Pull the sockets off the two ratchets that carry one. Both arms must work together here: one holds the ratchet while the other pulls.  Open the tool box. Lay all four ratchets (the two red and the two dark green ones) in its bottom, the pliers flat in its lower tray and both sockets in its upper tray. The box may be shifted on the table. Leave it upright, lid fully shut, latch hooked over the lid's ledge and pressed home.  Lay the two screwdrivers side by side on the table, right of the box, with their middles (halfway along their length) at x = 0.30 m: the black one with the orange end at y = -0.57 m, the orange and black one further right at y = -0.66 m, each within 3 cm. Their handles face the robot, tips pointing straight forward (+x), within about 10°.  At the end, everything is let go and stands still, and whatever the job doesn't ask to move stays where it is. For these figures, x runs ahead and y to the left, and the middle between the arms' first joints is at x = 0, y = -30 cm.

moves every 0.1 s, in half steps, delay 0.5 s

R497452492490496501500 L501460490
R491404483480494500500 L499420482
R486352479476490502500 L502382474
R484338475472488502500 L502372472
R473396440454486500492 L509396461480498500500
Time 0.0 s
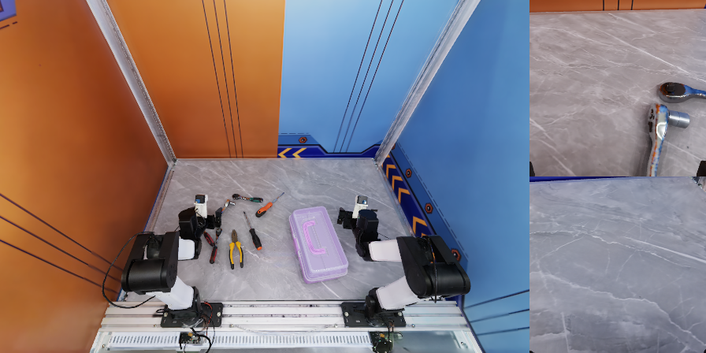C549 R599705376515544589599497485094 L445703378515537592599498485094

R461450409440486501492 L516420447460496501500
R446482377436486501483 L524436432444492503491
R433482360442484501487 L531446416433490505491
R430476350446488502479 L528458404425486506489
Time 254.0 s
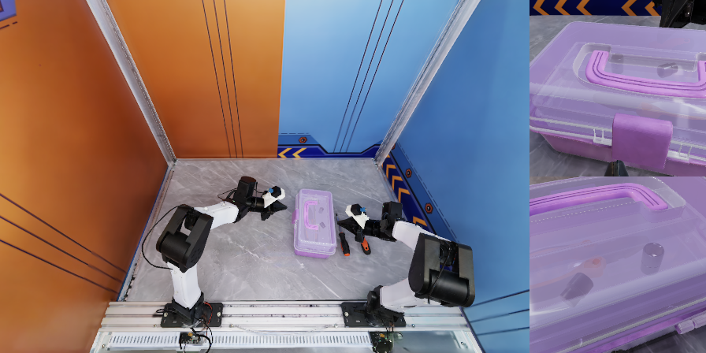C549 R576697356420544542546499589000 L525688367594533508506506400000

L495502482492508497500
L495500482492508497500
L495500482492508497500
L495500482492508497500
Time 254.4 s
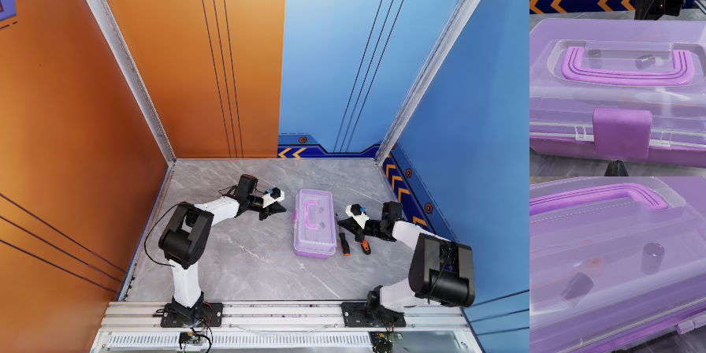C549 R576697356420544542546499589000 L525689364594534498496505400000

L495500482492508497500
L495500482492508497500
L495500486494508498500
L497500490496506498500
L498500496
hold
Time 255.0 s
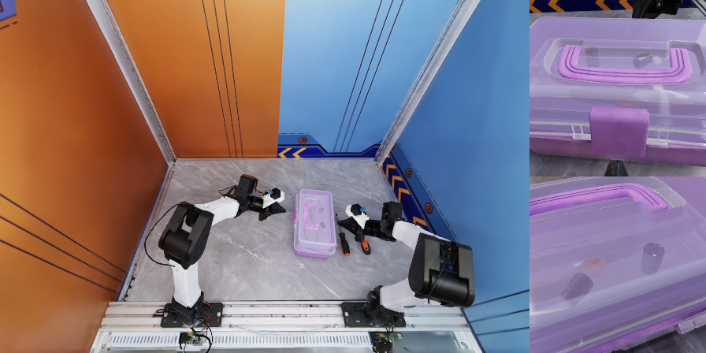C549 R576697356420544542546499589000 L524689364594535497495505400000

hold
hold
hold
hold
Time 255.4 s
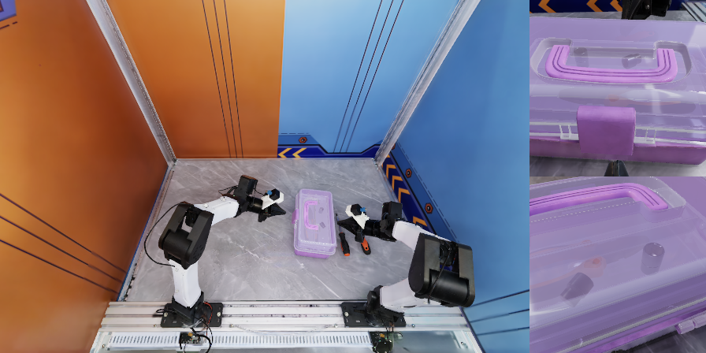C549 R576697356420544542546499589000 L524689361594534493492502400000

hold
hold
hold
R496500504500502500500 L513484507500504500500
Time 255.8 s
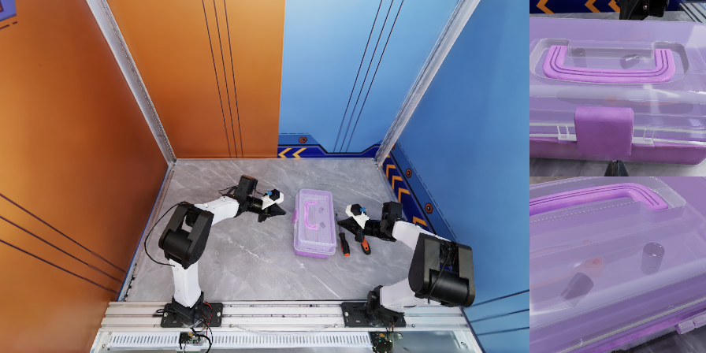C549 R576697356420544542546499589000 L524689361594533492491502400000

R489498509500506500500 L527466516500508500500
R493498509 L545460512500506500500
R497494512 L555466494
R505488514506504495500 L556490476494504504500
R505490510506502495500 L554504480494500504500
R503490508506502495500 L539520495496496504500
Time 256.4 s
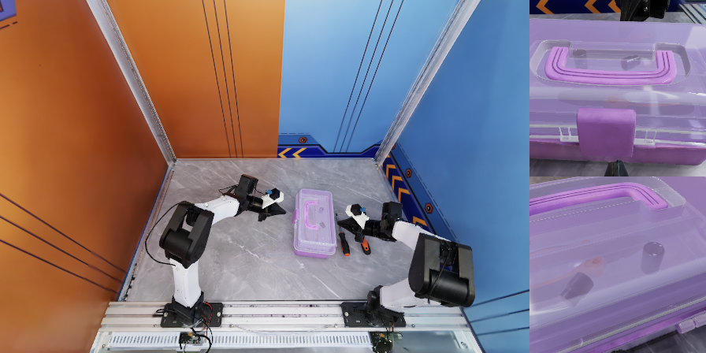C549 R576697356421544542546500589000 L524689362594533492491501400000

R503490508506502495500 L524532506498492504500
R503490508506502495500 L515540511500492504500
R503490508506500495500 L509548509502492504500
R503492508506500495500 L506554502502494504500
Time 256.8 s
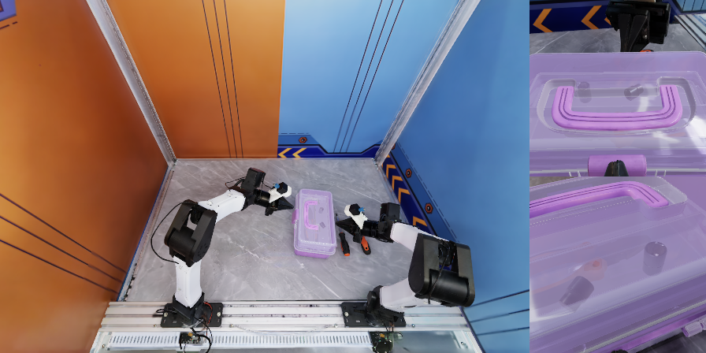C549 R575698356420543542548503588000 L532682363594531488486503401000

R503490508507500493500 L502560498500494504500
R503492508507500493500 L502558498500494504500
R503490508506500495500 L502556500502494504500
R503490508506500495500 L502548502502494502500
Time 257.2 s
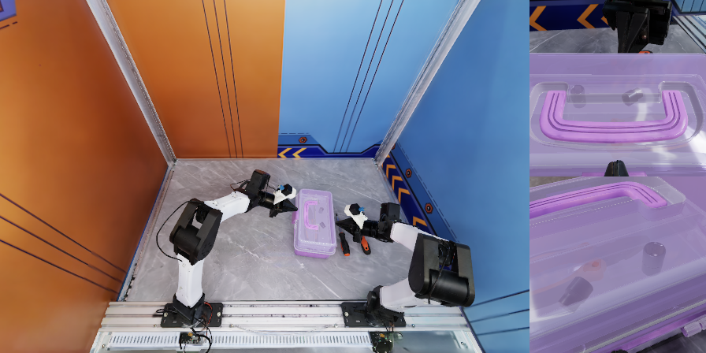C549 R575698356420543542548503588000 L536685363594531487486501401000

R503490508507500493500 L500550500502494504500
R503492508507500493500 L498546498500494506500
R503492508506500495500 L498538494497494508500
R503492508506500495500 L489526493495496508500
